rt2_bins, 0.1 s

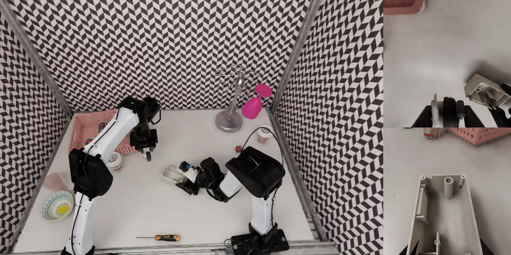R 286 -49 22, 43 77 -47, 87 -49 1, 56. L 374 78 144, -1 0 -100, 5 -100 0, 31. Camera -147 -36 874, 64 -9 -76, -14 -99 0

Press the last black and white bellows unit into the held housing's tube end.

0 128 128 128 128 128 128 213 121 121 125 129 129 155 255
